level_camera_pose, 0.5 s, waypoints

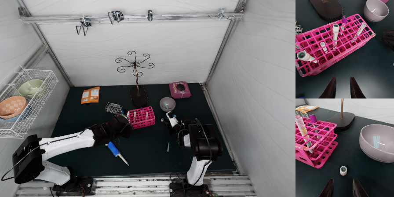R 116 831 495, -55 38 74, 80 0 59, 34. L -121 750 408, 35 71 61, 93 -17 -33, 26. Camera 876, -1 77 64, 100 1 0
R529708374445538574580500559034 L470687352535571561593483467026

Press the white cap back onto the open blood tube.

R529710373445538574580500560034 L483681365560543567575500433025
